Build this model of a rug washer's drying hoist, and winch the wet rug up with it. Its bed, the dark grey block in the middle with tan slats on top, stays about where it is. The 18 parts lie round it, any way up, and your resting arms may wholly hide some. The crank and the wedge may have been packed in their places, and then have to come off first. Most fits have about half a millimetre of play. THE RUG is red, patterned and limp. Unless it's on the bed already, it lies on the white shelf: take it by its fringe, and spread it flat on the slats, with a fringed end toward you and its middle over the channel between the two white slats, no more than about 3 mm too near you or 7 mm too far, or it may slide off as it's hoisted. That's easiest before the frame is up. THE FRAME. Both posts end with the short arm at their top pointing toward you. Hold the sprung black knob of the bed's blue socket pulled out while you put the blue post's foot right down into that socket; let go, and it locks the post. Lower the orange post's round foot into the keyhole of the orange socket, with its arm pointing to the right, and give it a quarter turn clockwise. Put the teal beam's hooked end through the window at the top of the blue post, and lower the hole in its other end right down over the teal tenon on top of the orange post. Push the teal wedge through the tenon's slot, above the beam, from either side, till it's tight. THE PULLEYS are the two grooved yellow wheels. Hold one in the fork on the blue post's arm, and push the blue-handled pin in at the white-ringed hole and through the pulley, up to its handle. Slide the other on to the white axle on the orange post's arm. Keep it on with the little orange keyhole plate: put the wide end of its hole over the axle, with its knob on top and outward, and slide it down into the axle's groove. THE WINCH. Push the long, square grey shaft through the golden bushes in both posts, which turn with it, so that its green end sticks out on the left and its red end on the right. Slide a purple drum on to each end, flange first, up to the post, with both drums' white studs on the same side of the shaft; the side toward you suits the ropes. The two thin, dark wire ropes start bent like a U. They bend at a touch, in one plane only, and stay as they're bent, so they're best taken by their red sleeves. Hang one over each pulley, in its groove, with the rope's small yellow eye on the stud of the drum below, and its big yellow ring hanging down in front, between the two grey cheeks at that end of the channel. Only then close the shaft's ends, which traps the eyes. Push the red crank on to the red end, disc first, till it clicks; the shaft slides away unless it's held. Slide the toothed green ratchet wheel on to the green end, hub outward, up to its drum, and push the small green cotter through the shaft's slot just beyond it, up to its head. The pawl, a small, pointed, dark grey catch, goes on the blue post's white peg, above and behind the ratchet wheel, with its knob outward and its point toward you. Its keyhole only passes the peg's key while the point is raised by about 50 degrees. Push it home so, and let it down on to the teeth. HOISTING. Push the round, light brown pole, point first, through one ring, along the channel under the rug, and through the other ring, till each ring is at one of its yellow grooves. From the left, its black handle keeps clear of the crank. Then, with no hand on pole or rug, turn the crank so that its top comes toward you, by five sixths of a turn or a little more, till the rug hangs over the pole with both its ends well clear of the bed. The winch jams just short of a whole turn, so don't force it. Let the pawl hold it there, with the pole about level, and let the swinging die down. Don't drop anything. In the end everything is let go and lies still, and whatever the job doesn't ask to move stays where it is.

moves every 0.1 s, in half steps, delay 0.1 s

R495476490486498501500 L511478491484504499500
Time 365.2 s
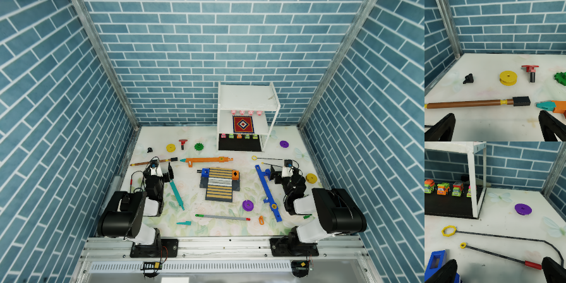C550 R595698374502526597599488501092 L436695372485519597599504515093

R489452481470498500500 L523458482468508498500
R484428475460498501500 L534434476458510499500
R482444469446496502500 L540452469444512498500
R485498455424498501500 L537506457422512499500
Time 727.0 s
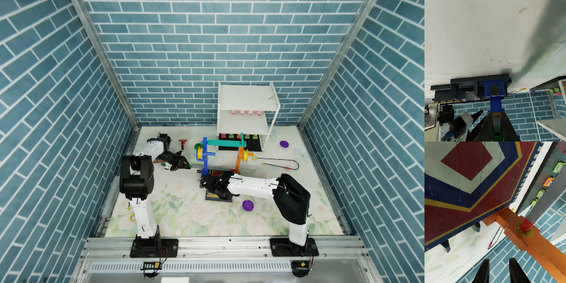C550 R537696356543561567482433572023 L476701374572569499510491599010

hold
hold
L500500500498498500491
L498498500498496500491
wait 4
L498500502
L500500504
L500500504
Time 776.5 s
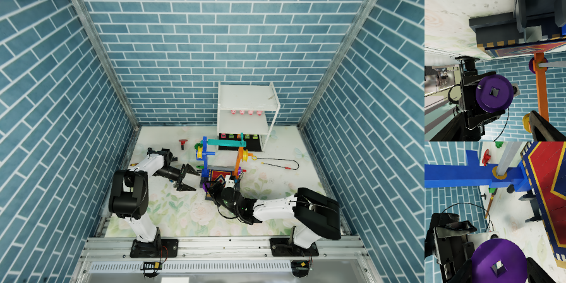C550 R495692340433536564529593478057 L489684344591539485520491598072

R494472504505504512490 L509472491507502491500
R496472504505504510490 L510472495507502491500
R496476504505504510490 L510472495507502491500
R498476502505504508490 L510472495507500491500
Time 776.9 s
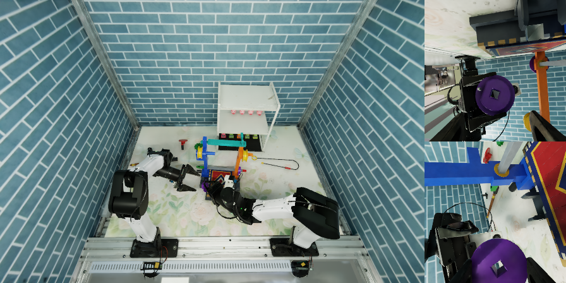C550 R494691340432535565527594478057 L489684343591539485520491597072

R498478502505504508490 L508476495506500494500
R498482502502502506490 L506484496
R498486502 L502496498
R500490502
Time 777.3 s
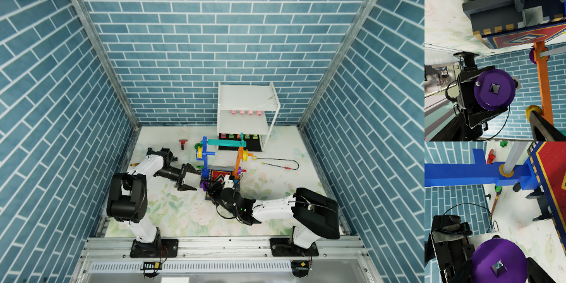C550 R494690340432533566525594479057 L490680343592536486520486597072

R500492502
R500492500
R500494500
R500494500
R502496500
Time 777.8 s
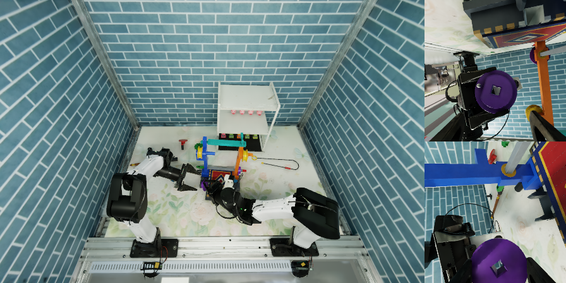C550 R493689340432532566524595479057 L490680342592536486520486597072

hold
hold
hold
hold
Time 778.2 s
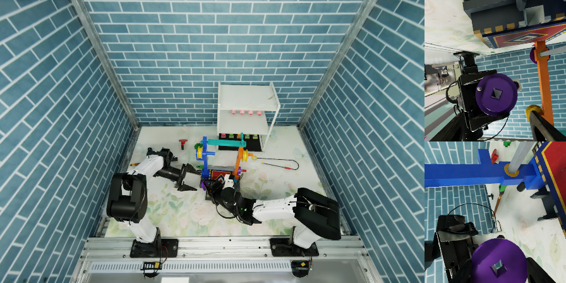C550 R493688340432531566523595479057 L490680342592536486520486597072

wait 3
L514508499502500500500
L524514498
L530514498506502498500
L528506504512500497500
L523498509514498497500
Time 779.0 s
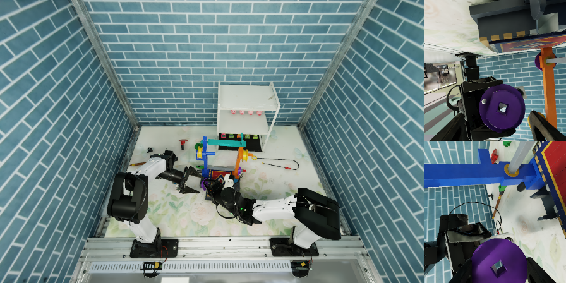C550 R493688340432531566523595479057 L493684341592536484521490597072

L521492511514498495500
L521492511512500495500
L521492509510500495500
L520494507510500495500
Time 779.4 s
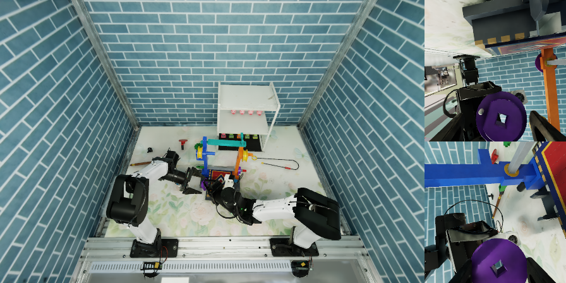C550 R493688340432531566523595479057 L496685341592536485521488597072

L516490507510500495500
L511486507510500495500
L507484508510500497500
L506484506510500497500
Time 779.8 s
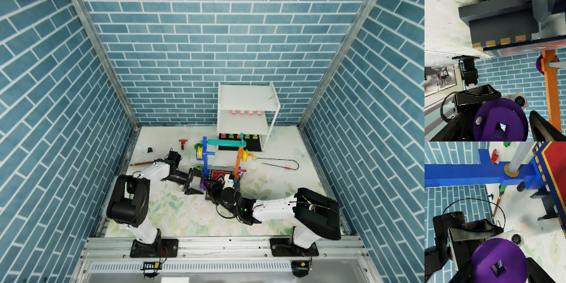C550 R493688340432531566523595479057 L498686341592536485520488597072

L504484504510500497500
L504486504510500497500
L504490504508500497500
L502494502
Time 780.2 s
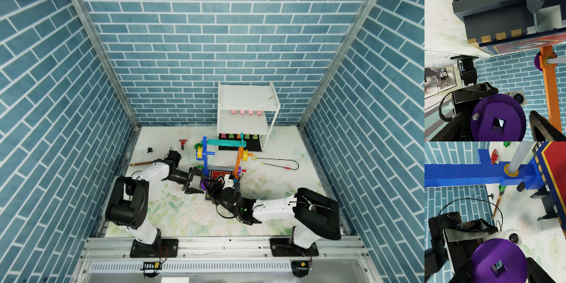C550 R493688340432531566523595479057 L498685341592536487520485597072

hold
hold
hold
L500498500500500498460
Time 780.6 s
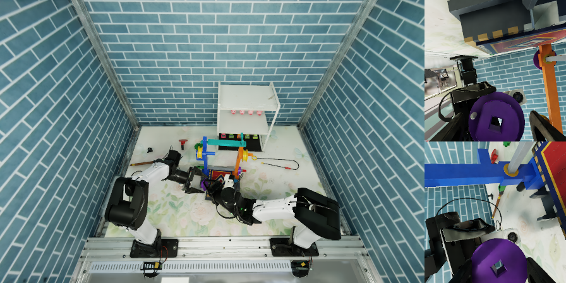C550 R493688340432531566524595479057 L498684341592536487520483597072

L500500500500500500460
L500500500500500500460
L500500500500500500460
L500500500500500500460
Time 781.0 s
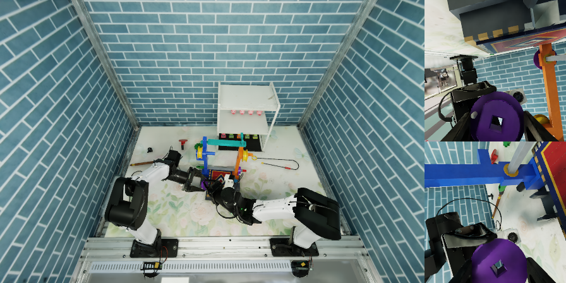C550 R493688340432531566524595479057 L499684341593536487520483597057

hold
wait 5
R500500500500500500515
R500500500500500500515
R500500500500500500514
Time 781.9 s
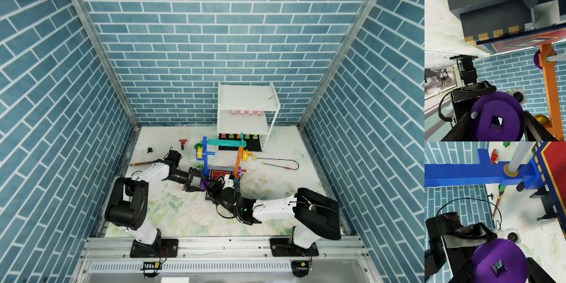C550 R493688340432532566524595479064 L499684341593536487520483597057

hold
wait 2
R513492489
R526486474
R542482465
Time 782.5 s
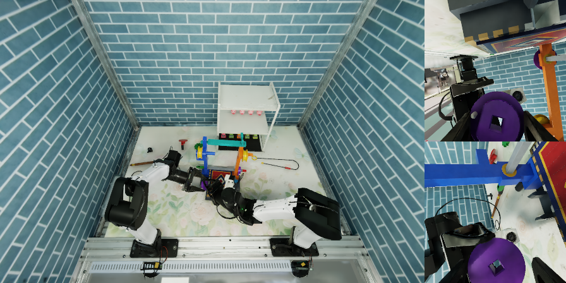C550 R494688339432532566524595479071 L499684341593536487520483597057

R545478461
R560484468
R569492477500506496500
R567500483500506494500
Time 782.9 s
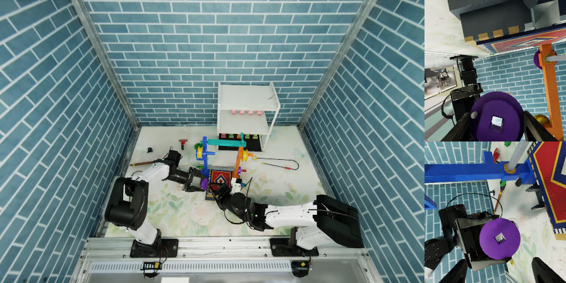C550 R502684332430530565522595480071 L499684341593536487520483597057

R557502488500506494500
R548508493500504494500
R540510495500504494500
R534510496500504494500
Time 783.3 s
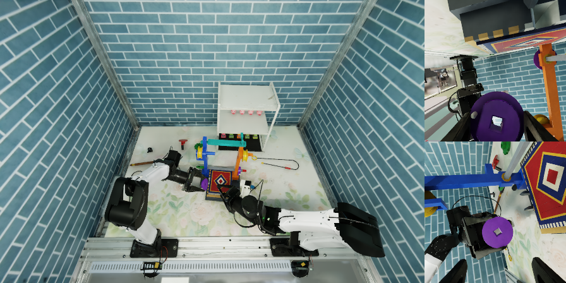C550 R511682330430530565522595480071 L499684341593536487520483597057

R526508496500504494500
R524506498
R524508500
R524508500
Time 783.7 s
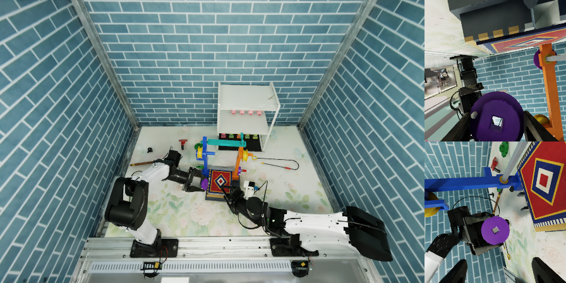C550 R514682328430530565523595480071 L499684341593536487520483597057

R524508500
R518508503
R512508503
R508510505
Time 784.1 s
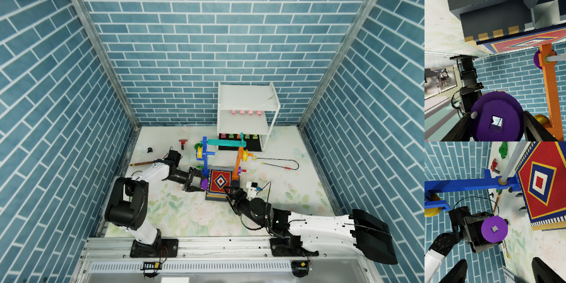C550 R516682327430530565523595480071 L499684341593536487520483597057

R508508505
R506508506
R506506506
R506504506
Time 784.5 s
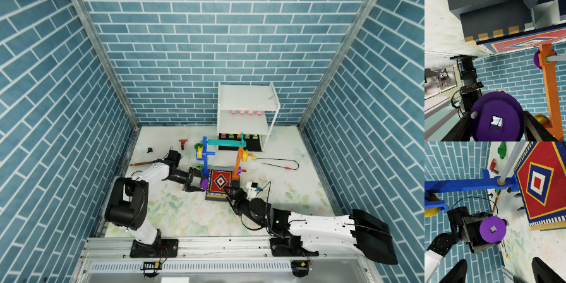C550 R517682327431531565523595480071 L499684341593536487520483597057

R506504506
R504502504
hold
hold
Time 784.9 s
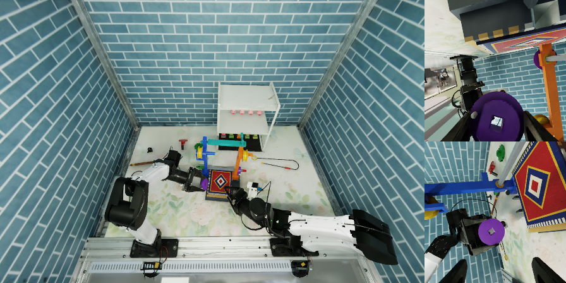C550 R517683328432532566524595479071 L499684341593536487520483597057

hold
hold
R511504513486502503500
R522508527470504506500
R528508536458504509500
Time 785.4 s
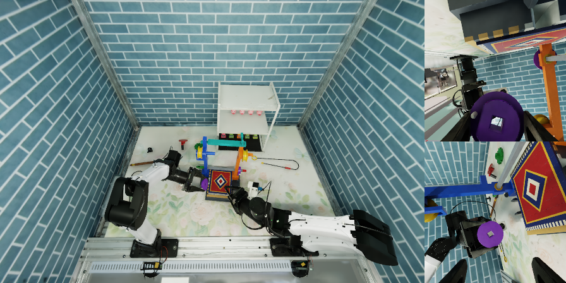C550 R519684330434534567524594477071 L499684341593536487520483597057

R520504531451500513500
R512500523447498516500
R509504517445496516500
R511506515445494516460
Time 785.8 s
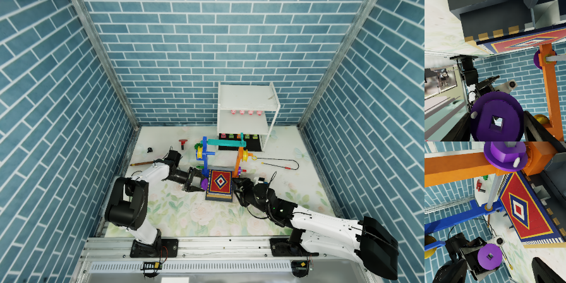C550 R527685339438545564518588456071 L499684341593536487520483597057

R511508517443494516460
R511510515443494516473
R509508515443494516493
R509506513443496516500
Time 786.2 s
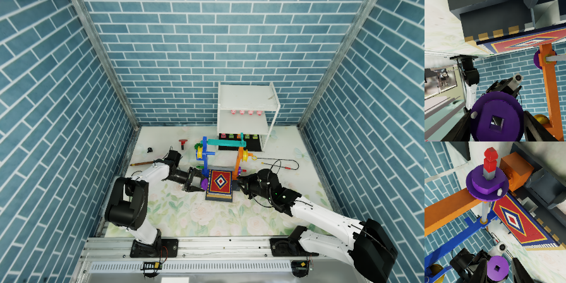C550 R532687345438557554511575435027 L499684341593536487520483597057

R511504515443496518500
R509502513445496518500 L480504523488494505490
R509502513447496518500 L461510547477488512490
R500498504459496515500 L461512547475488514490
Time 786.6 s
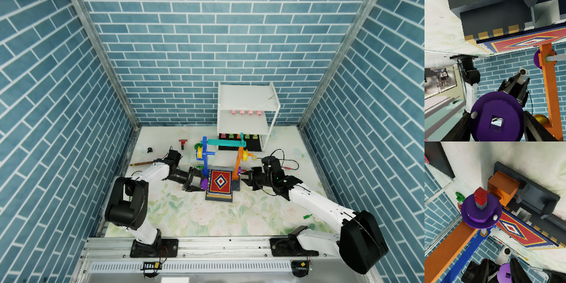C550 R538689351437566542505556418025 L498684343593536487519485597057

R502496504459496515500 L451524547467486518490
R507498508457498515500 L445532540461486521490
R505496510463498515500 L452530533465488520490
R507498512461498515500 L446534538461488523490
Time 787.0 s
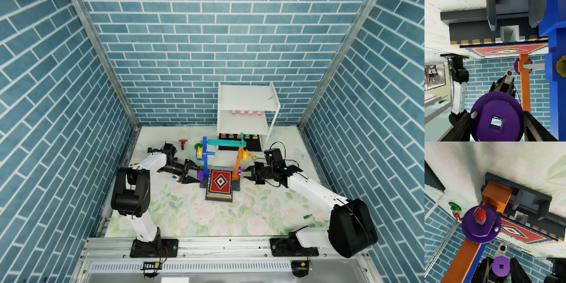C550 R541690355435570530500540408025 L491684354592539491511497599057

R509498509457498515500 L446534538458490525490
R505494510465498512500 L456532531463492521490
R507494510465498512500 L458538529463494522490
R506496504463498515500 L465540520461496523490
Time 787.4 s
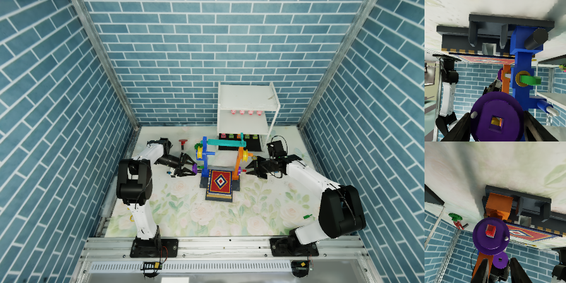C550 R544690360434572521496524403025 L485687364589545492505509600057

R509496509463500515500 L468540526463498522490
R506498504467500512500 L477544520465502522490
R500496496471498512500 L486542507469504522490
R496492494475496512500 L494540500473508520490
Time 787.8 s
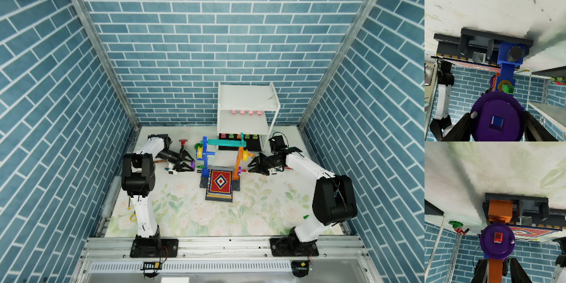C550 R548691363432573512494511401025 L482691371585551488503517598057

R496492496477498512500 L496538494475508518490
R496492496481498511500 L500536494477508516490
R496492496481498511500 L499536490477508516490
R496492496483498511500 L497534492479508515490
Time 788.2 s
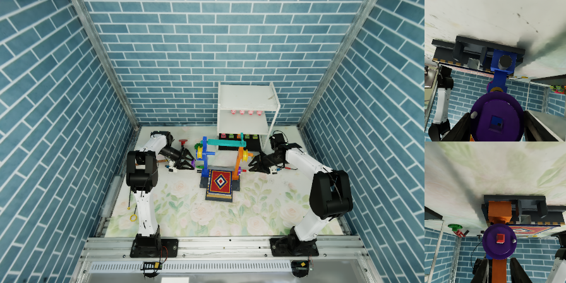C550 R549691364431572507493504400025 L483693374582555484505521598057

R494492498483500511500 L497534492479508515490
R494492496485500509500 L495532490481506513490
R492492497487500509500 L495530484481504511490
R490490495489498509500 L493526480481504509490
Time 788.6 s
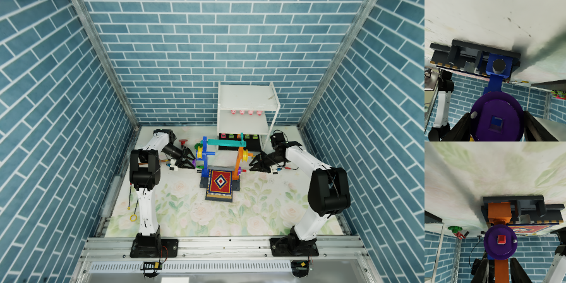C550 R550692365431572505493500400025 L483695375580557481507522597057

R490490495491498509500 L493524482483502509490
R490490495491498509500 L493524482482502507490
R490492497491500509500 L493524482484502507490
R492494497493500509500 L495520484486502507490
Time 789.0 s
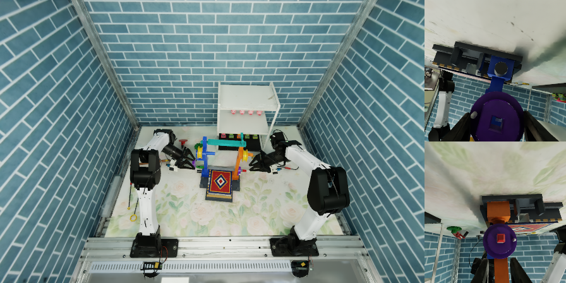C550 R549691365430571503493498400025 L483696375579558479507525597057

R494496496494500506500 L497512490490502505490
R498496496 L498502494
hold
hold
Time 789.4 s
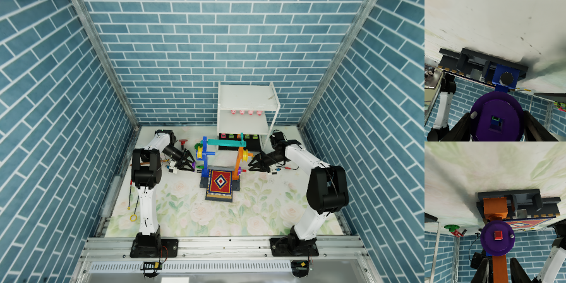C550 R548690364428569501494495400025 L483699373577558475507530595057

hold
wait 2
R488512503
R478522503
R472530502
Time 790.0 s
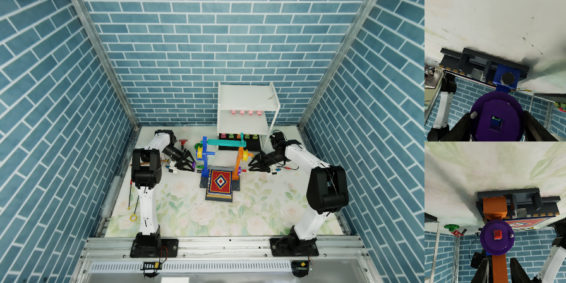C550 R548690365427569501493494400025 L483698373577558475507531595057

R472534500
R478534495
R482530497
R484528497502500498500
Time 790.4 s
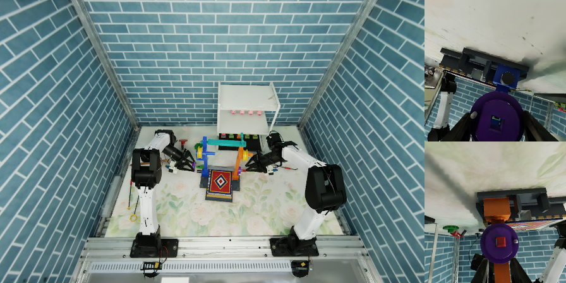C550 R545693365427568501493494400025 L483698373577558475507531595057

R482528495
R482530493
R484530495
R490526497
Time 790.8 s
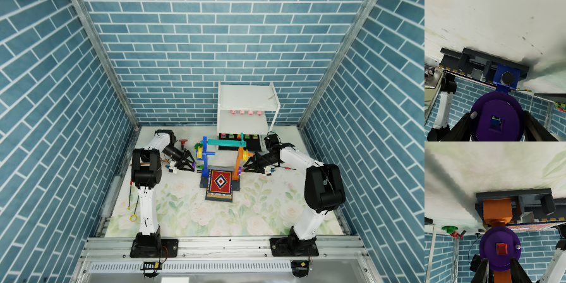C550 R543695365427568501494495400025 L483698373577558475507531595057

R496522496
R498520494
R497518492
R497520492
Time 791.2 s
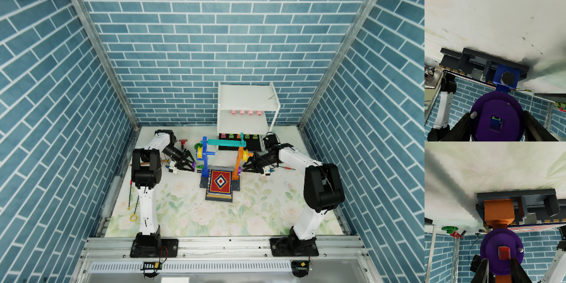C550 R542695366426568502493496400025 L483698373577558475507531595057

R497520490
R499516492
R500510498
R500504502
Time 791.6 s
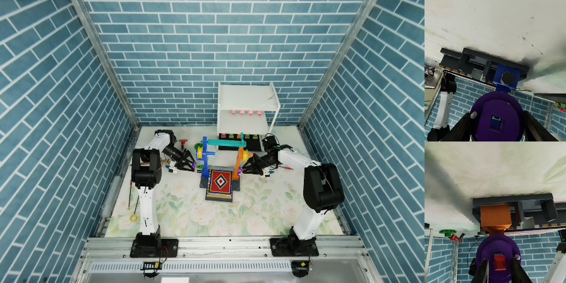C550 R542697365427569501494495400025 L483698373577558475507531595057

hold
hold
hold
hold
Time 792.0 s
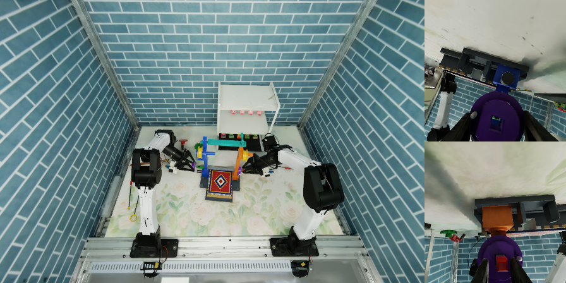C550 R542698365428569502493496400025 L483698373577558475507531595057

R500500498498500500475
R500500498500500500475
R500500500500500500492
R500500502502500500491
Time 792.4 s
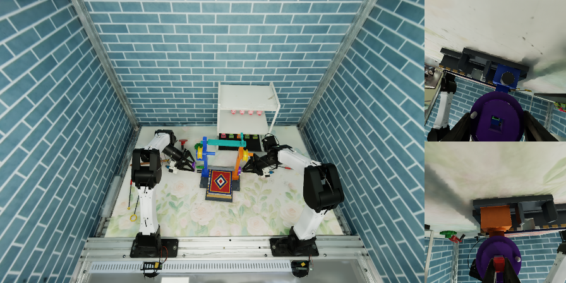C550 R542698365428569501493494400010 L483698373577558475507531595057

R500500500502500500491
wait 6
R504498500
R508496499
R508496499 L506500500
R506496500 L512500499
R506496500 L510500499
R506496500 L510500499
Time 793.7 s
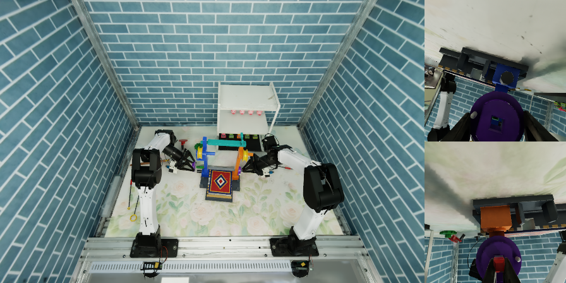C550 R541698365428569501493495400010 L483698373577558475508530595057

R506496500 L506500498
R504496498
R504496498
R504496500 L504500498
R504496500 L504500496
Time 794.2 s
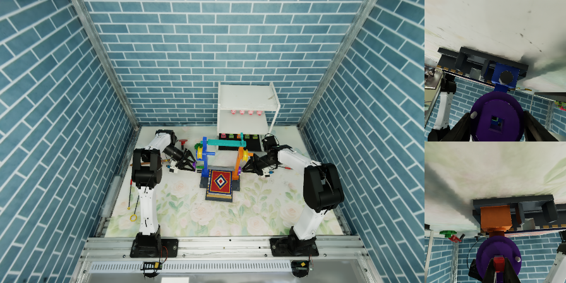C550 R541698365428569501493495400010 L484698373577558475508530595057

R504496500
R504496500
R504496500
R504496500
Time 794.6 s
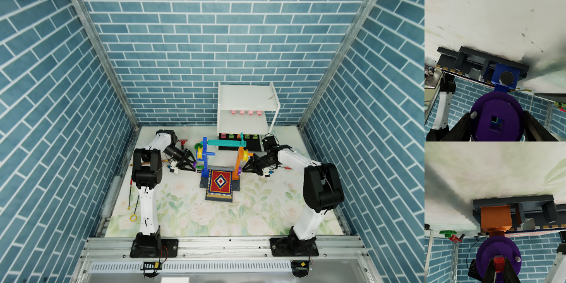C550 R542698365428569501494495400010 L484699373577558475507531595057

R502496500
hold
L498496500
L498496500
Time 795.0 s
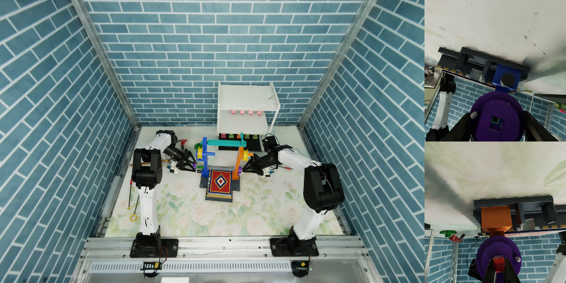C550 R542698365428569502494496400010 L484699373577558475507531595057

L498496502
L500496502
L498496500
L498496500
L500496500
hold
L498496502
L498496500
hold
hold
L500496500504500500490
L500496500
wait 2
L500504500
L500506500
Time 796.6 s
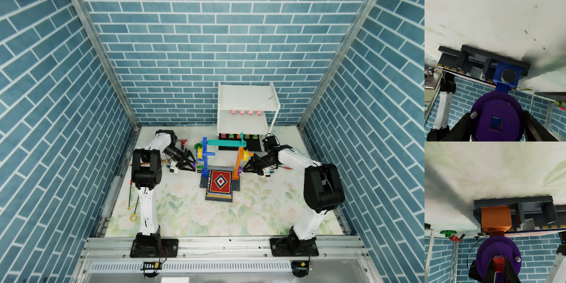C550 R542698365428569502494496400010 L484698373577559476507530595057

hold
hold
hold
hold
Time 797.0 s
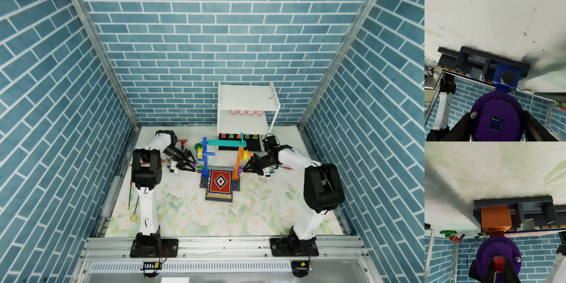C550 R542698365428569502494496400010 L484698373577559476507529595057

hold
L506500500
L512500499
L512500499
L516500499
L520498499
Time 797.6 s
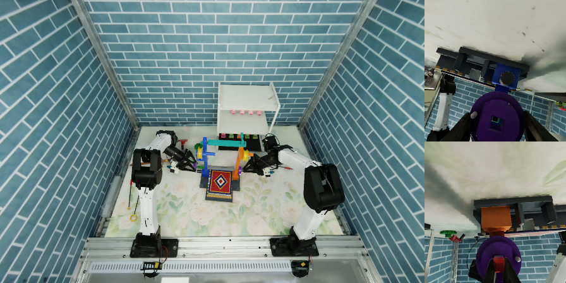C550 R542698365428569502494496400010 L485699373577559476508529595057

L516496499
L518496499
L522496499
L518496499
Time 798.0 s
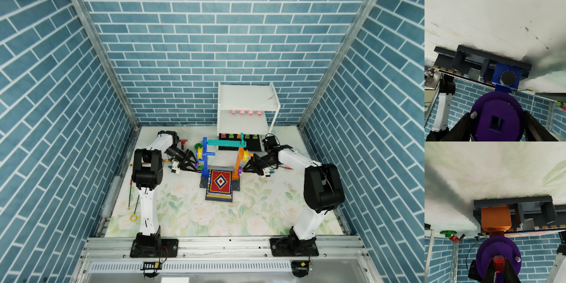C550 R542697364428569501493495400010 L486699373577559476508529595057

L520498501
L522500501
L516500501
L518500501
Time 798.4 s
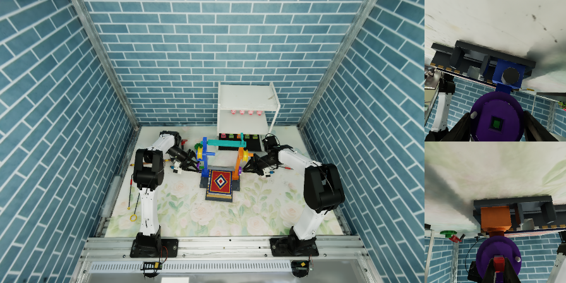C550 R542697364428569501493495400010 L489699372578558476508529595057

L518500501
L516500501
L518500501
L518500501
